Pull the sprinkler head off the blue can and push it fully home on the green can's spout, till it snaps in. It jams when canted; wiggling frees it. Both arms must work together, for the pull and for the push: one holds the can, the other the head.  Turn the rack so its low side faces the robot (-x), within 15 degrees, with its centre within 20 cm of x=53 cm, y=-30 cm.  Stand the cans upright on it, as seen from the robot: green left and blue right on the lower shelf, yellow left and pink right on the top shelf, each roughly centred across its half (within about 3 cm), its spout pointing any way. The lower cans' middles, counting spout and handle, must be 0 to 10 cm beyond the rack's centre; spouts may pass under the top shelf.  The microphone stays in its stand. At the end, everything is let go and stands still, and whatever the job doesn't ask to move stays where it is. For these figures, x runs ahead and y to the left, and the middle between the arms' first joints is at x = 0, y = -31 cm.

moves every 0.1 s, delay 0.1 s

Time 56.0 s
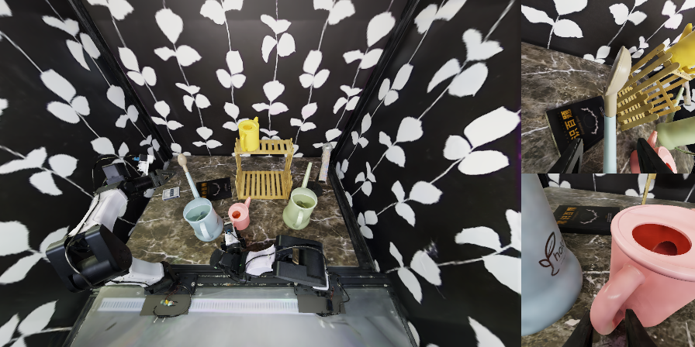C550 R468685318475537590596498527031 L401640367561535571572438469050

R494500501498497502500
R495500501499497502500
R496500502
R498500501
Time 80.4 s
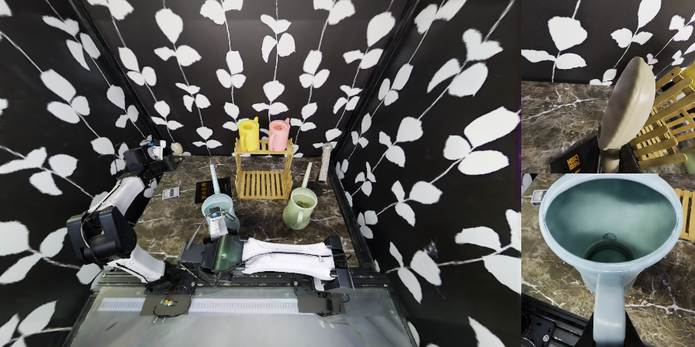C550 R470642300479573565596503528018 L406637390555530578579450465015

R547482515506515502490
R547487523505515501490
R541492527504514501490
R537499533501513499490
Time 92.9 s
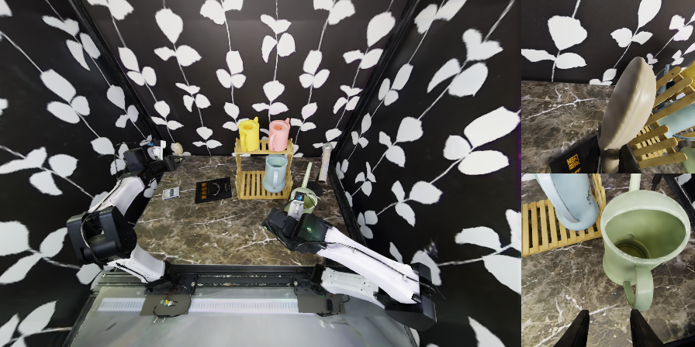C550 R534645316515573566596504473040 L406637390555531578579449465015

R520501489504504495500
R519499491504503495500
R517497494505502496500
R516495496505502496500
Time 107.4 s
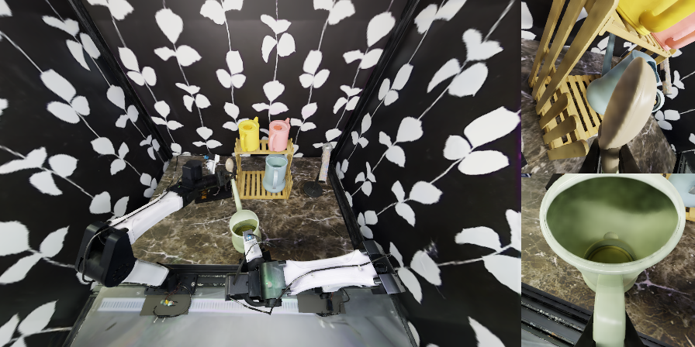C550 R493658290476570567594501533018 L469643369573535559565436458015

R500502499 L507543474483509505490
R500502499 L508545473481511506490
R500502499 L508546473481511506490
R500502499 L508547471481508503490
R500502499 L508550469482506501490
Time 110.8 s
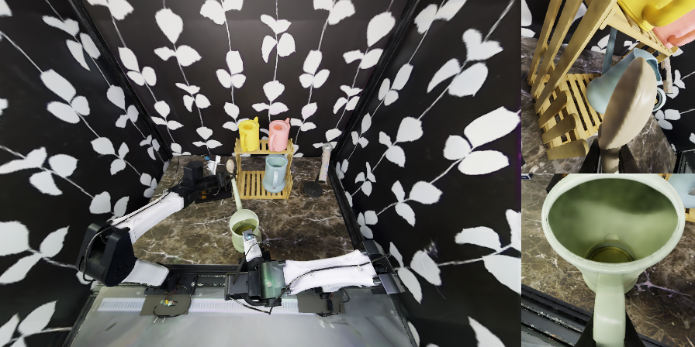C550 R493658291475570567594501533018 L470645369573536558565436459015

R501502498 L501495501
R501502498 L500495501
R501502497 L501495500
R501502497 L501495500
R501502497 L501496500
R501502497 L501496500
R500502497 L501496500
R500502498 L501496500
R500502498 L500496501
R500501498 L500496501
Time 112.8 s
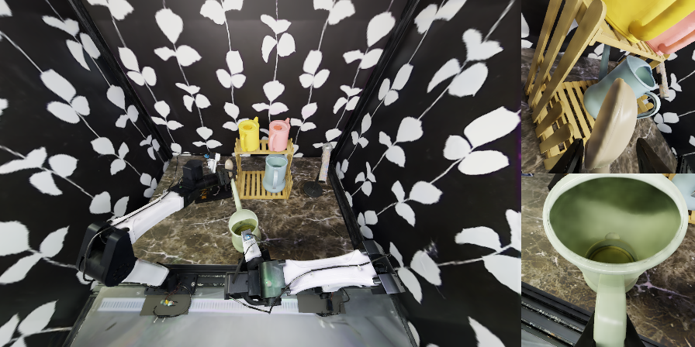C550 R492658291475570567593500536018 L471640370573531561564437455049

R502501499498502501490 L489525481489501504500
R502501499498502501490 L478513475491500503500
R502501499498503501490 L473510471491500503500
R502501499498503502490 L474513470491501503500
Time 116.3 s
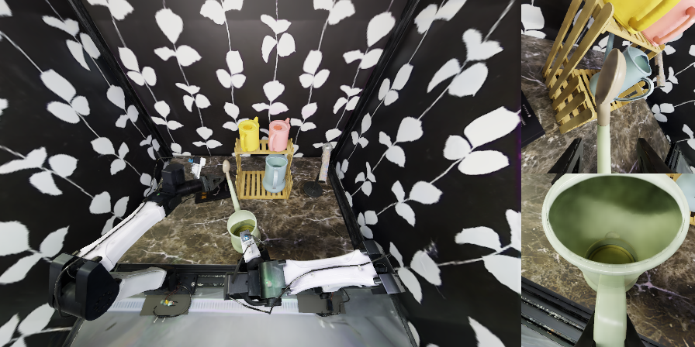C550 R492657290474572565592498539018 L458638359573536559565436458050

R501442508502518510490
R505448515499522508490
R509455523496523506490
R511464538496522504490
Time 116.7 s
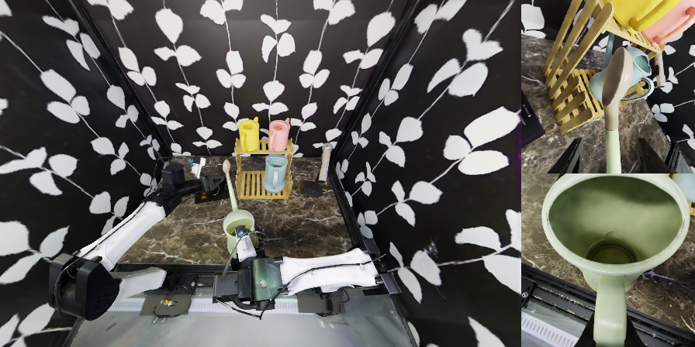C550 R489646286477579557594503533018 L458638359573536559565436458050

R512470551496521504490
R513474559500518503490
R511476561504514502490
R507477552508510502490
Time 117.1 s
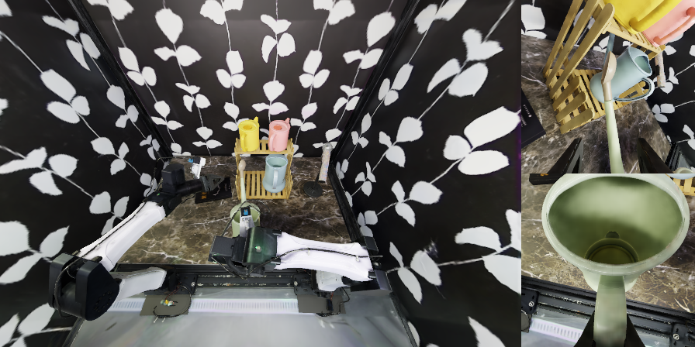C550 R491643296487588545598506517018 L458638359572536559565437458050

R505478553508508501490
R505479558508507501490
R505479554509507501490
R507481556510507501490
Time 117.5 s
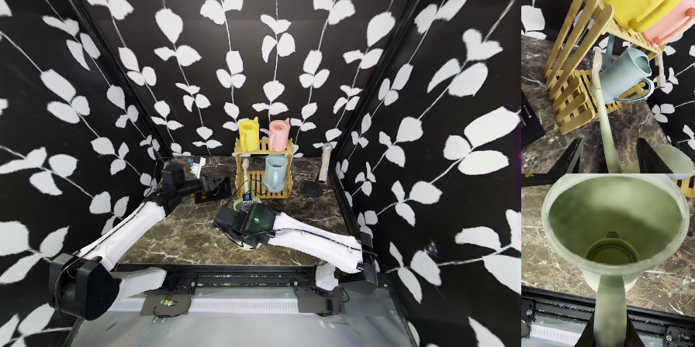C550 R492643307491592538599504514018 L458638359572535559565437458050

R506480552510506501490
R505480552510506501490
R506479547512507501490
R508480542513507500490
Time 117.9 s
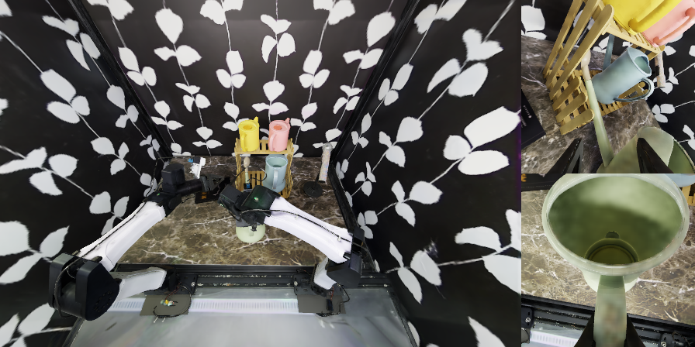C550 R492644316491594533599504515018 L458638359572535559565437458050

R508480539513507500490
R508479538513508501490
R509479538514509501490
R510479536514509500490
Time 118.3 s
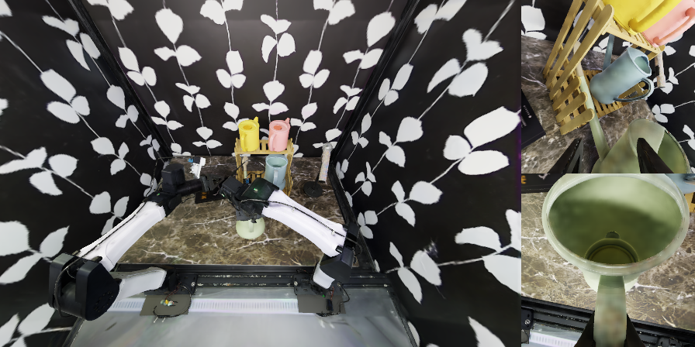C550 R492644321491595531598504517018 L458638359572535559565437458050

R509479535514509500490
R509479536514510500490
R511480536514510500490
R511480533515510500490
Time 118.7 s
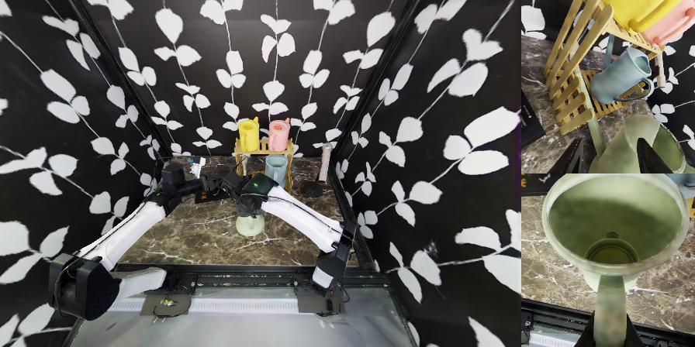C550 R491644324491595529598504518018 L458638359572535559565437458050

R511480529515510500490
R510480527515510500490
R510479527515510501490
R510479527515511501490
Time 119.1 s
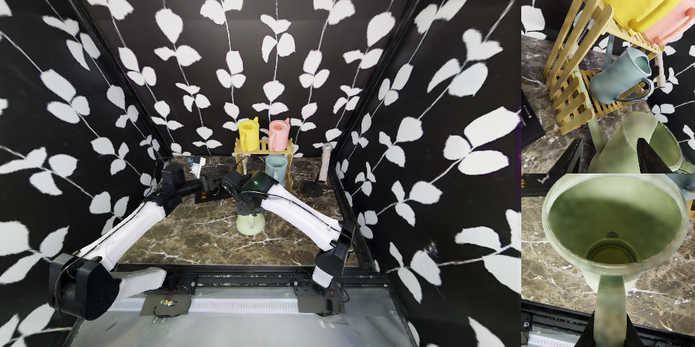C550 R492644325491595529598504519018 L458638359572535559565437458050

R510479527515511501490
R510481526515510500490
R509484523514509499490
R509488518512507498490
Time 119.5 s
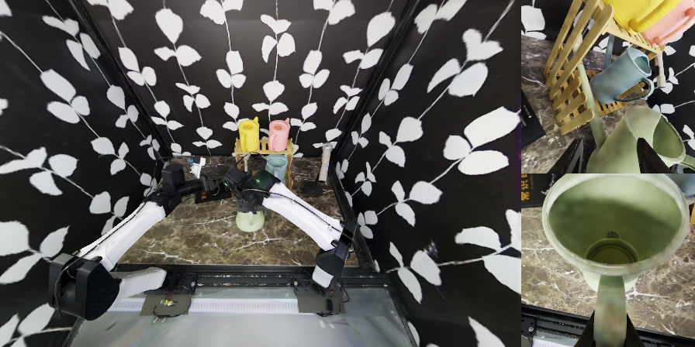C550 R492641328490594534599506514018 L458638359572535559565437458050

R509490513510505497490
R508492510507504497490
R507493507506502497490
R506495504504501498490
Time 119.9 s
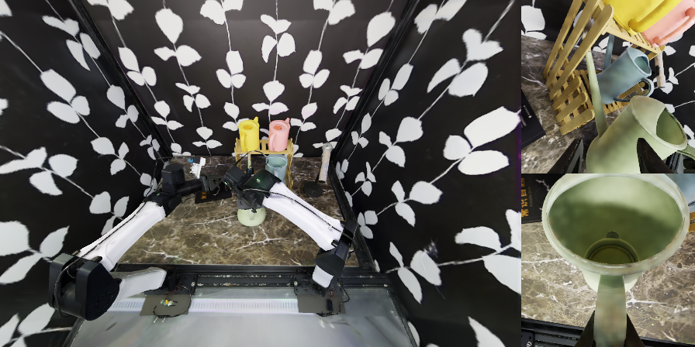C550 R493640331492591540599504511018 L458638359572535559565437458050

R505498501
R503499499
R502500498
R501501498
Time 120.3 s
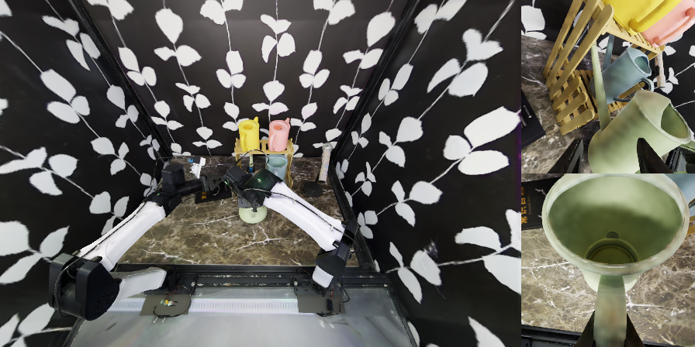C550 R494638332493590543599503510018 L458638359572535559565437458050

R500503498
R500503498
R500503498
R500503498
R500503499
R500502499
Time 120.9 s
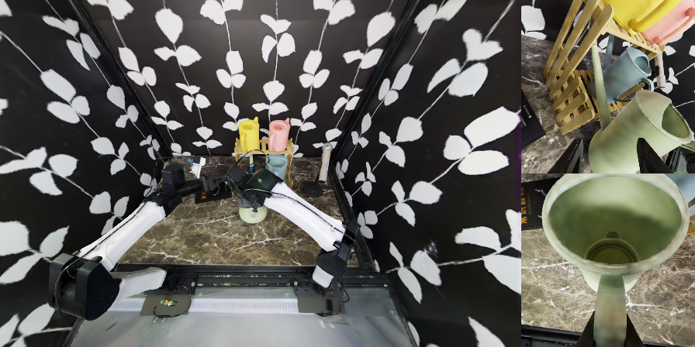C550 R494639332494590543600502510018 L458638359572535559565437458050

hold
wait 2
R501498510501500500490
R503495521503500500490
R503490530505500501490
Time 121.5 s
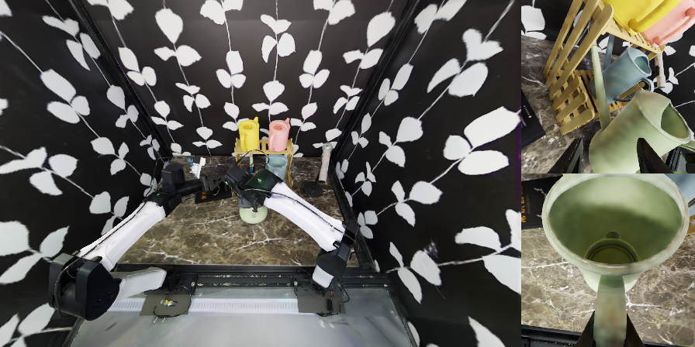C550 R495639333494590543599502510018 L458638359572535559565437458050

R501486536508499501490
R497492538510498501490
R495499540511498500490
R495510532512498501490
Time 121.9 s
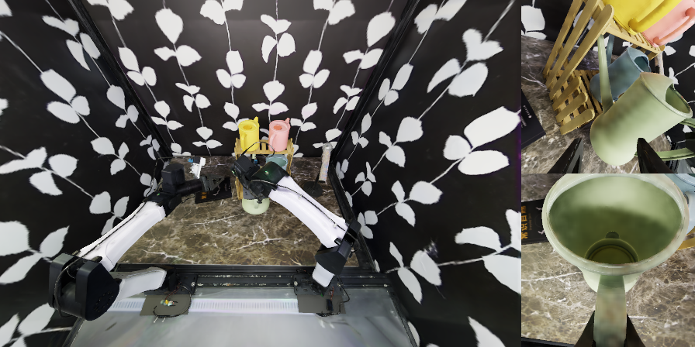C550 R498635341493587549599503510018 L458638359572535559565437458050

R495519524512497502490
R494521518513496504490
R491509518516496508490
R487498526519497510490
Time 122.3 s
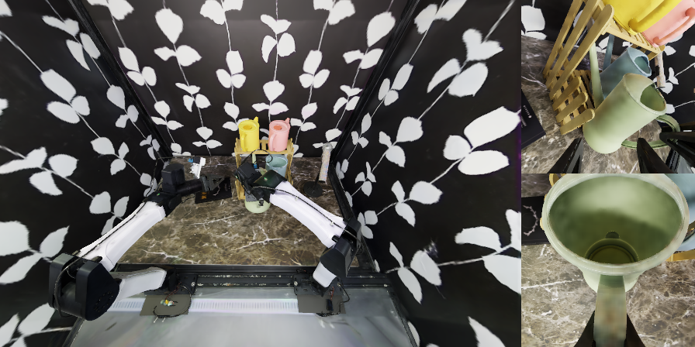C550 R499645345493585553599499514018 L458638359572535559565437458050

R486501529518497509490
R484502531516499507490
R484501530514500505490
R483500526511501503490
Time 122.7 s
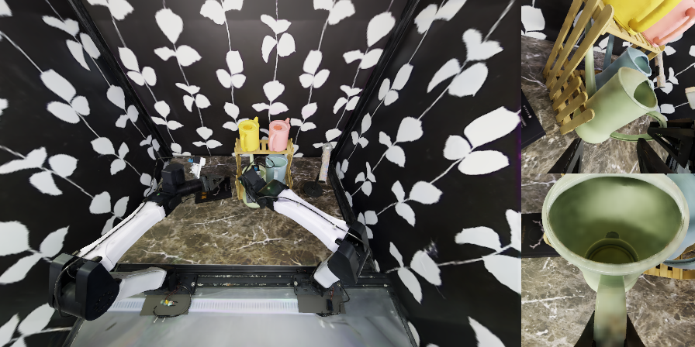C550 R497649350487577563599502517018 L458638359572535559565437458050

R482502523508502501490
R483506520506502499490
R487506518504502499490
R488500518505501501490
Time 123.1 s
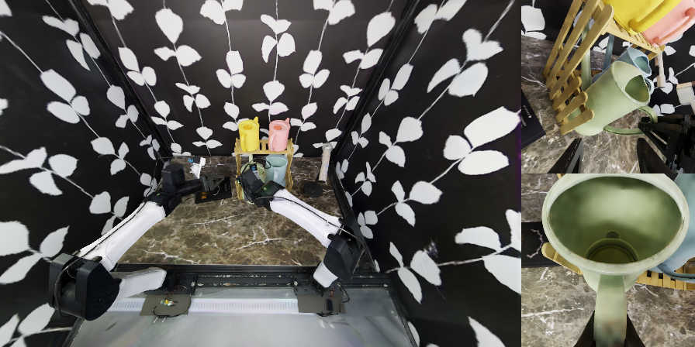C550 R495651354489574566599500515018 L458638359572535559565437458050

R490500514503500502490
R491502514503500502490
R490503513503500502490
R491506512502500502490
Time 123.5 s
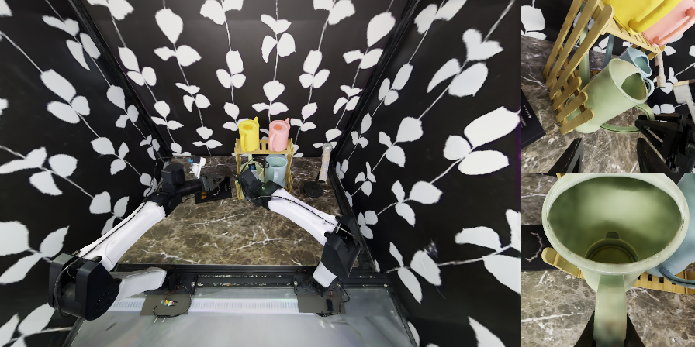C550 R494652355490573567599500516018 L458638359572535559565437458050

R491507511
R492507510
R493507509
R493506508
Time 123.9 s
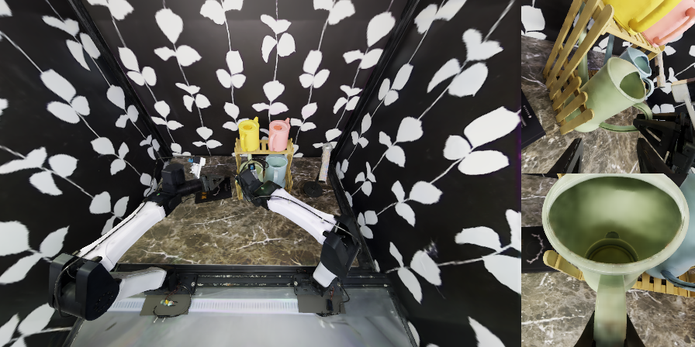C550 R493652356489573568599500516018 L458638359572535559565437458050

R494506508
R494506508
R494506508
R495506507
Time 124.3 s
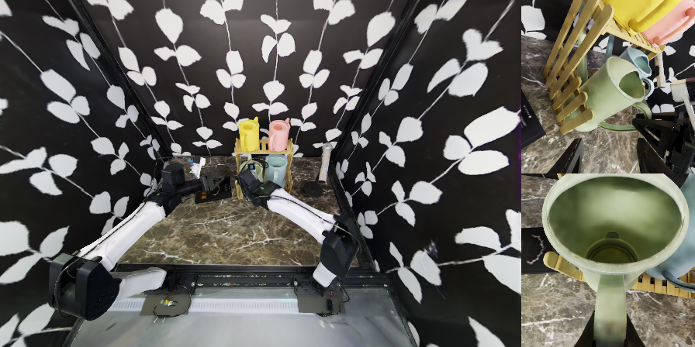C550 R493652357489572569599501515018 L458638359572535559565437458050

R496505504
R497504501
R497504499
R497503498
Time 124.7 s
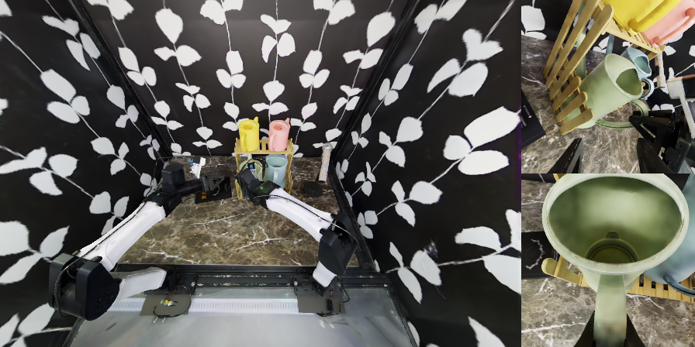C550 R493652359489571570599501515018 L458638359572535559565437458050

R497503499
R498503499
R498503499
R498503498
R498503499
R499503499
R499502499
R499502499
R499502499
R501499500500500500524
R502496500501501500524
R504493500501501500520
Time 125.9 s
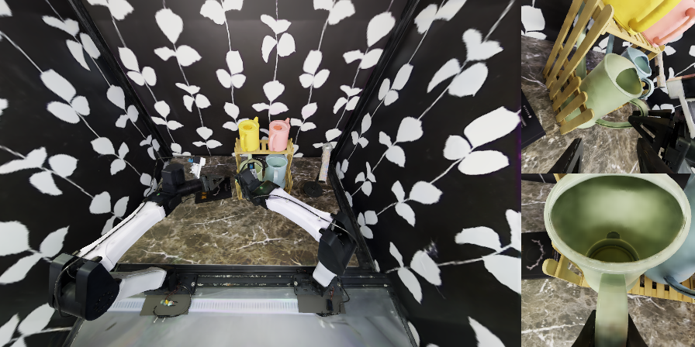C550 R491654359488571569599501516040 L458638359572535559565437458050

R507487500503502500500
R509480493502502500500
R508475485
R510472478
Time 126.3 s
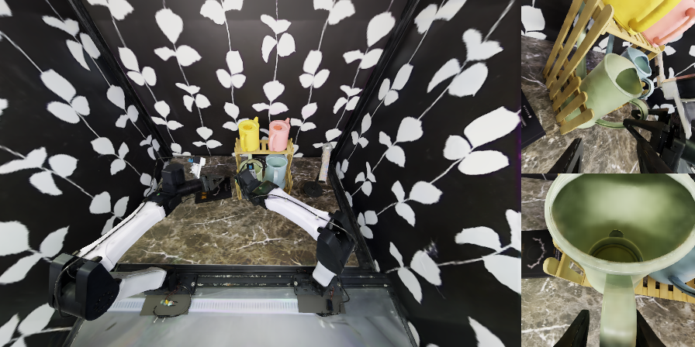C550 R491654359488572568599501516040 L458638359572535559565437458050

R510469473502501500500
R511468477
R515473480503503500500
R516480482502504499500
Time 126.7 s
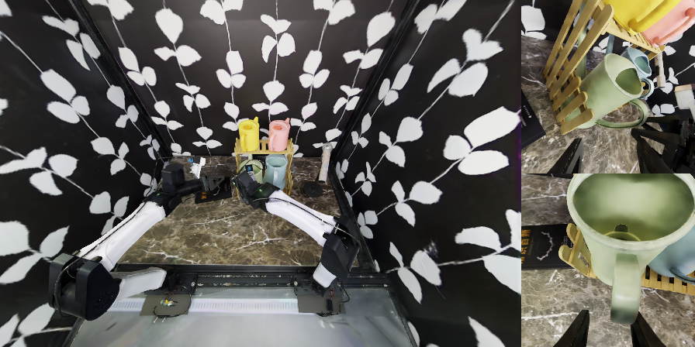C550 R490651353486572567598503518040 L458638359572535559565437458050

R516484482502503498500
R516486482502503498500
R517488482502503498500
R517488483502503497500
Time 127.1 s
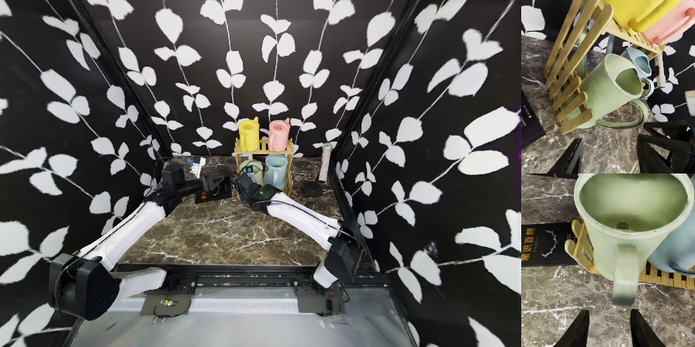C550 R490649350485573567598504518040 L458638359572535559565437458050

R517488484502503497500
R517488486502503497500
R517488488502504498500
R517488491502504498500
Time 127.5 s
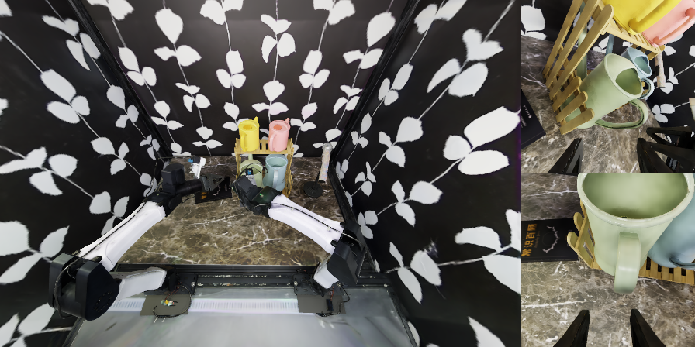C550 R490649347485573567598504518040 L458638359572535559565437458050

R517488492503503498500
R517488493503503497500
R516487493503503497500
R515486494503503498500
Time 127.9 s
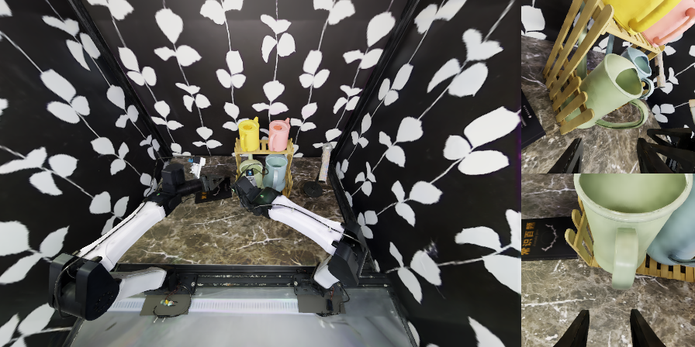C550 R491650346486573567598503517040 L458638359572535559565437458050

R513488495503502498500
R509493497
R505500499
R501504499
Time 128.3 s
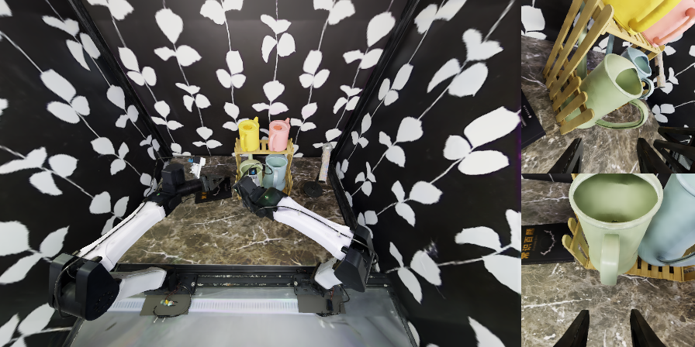C550 R494645345488571569599502515040 L458638359572535559565437458050

R500505500
R499503500
R498503501
R498502501
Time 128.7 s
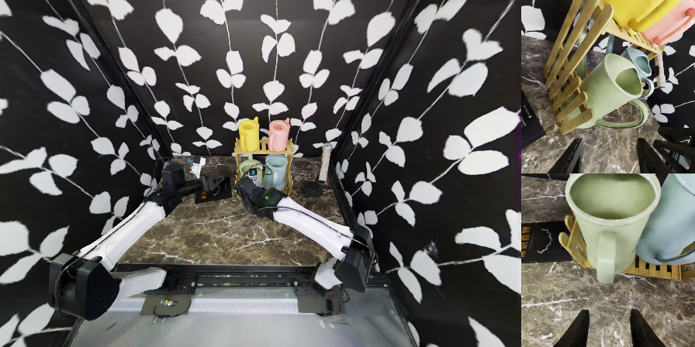C550 R495646345489571569599501515040 L458638359572535559565437458050

R498502501
R498502501
R498502501
R498502501
R498501501
R499501500
R499500500
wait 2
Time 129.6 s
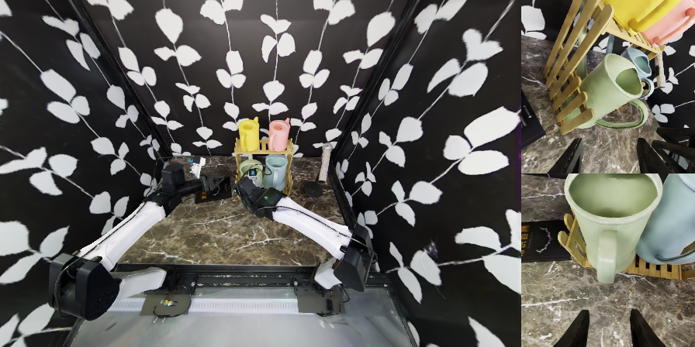C550 R495647345489572569599501515040 L458638359572535559565437458050

hold
hold
hold
hold
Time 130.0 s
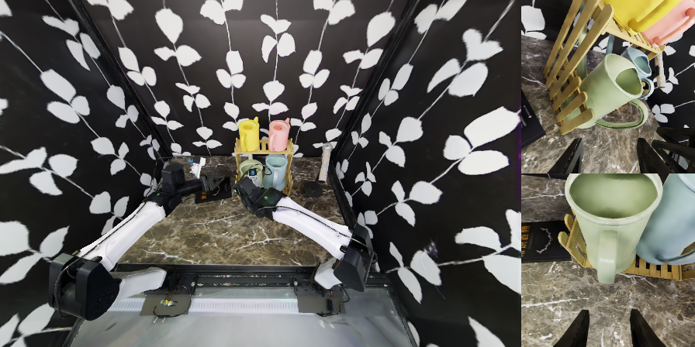C550 R495646345489572569599501515040 L458638359572535559565437458050

hold
hold
hold
hold
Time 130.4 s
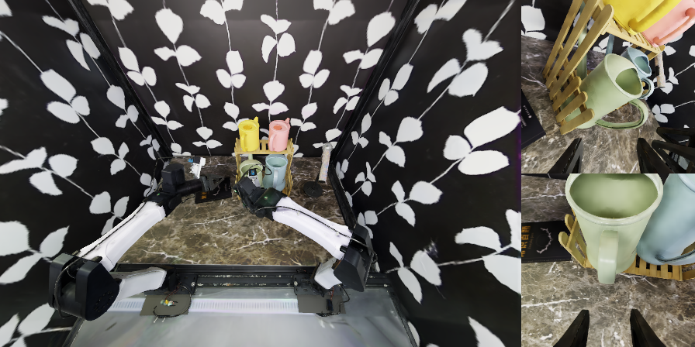C550 R495646345489572569599501515040 L458638359572535559565437458050

hold
hold
hold
hold
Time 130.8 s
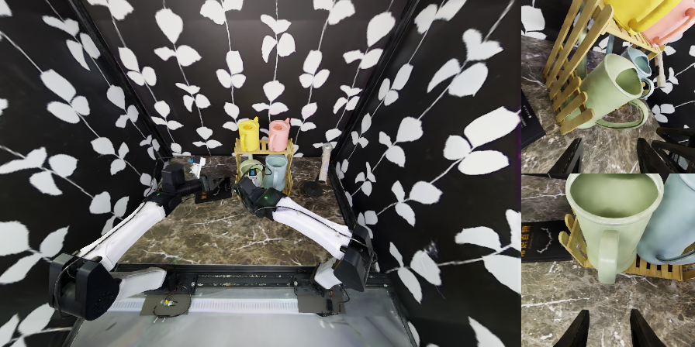C550 R495647345489572569599501515040 L458638359572535559565437458050

done
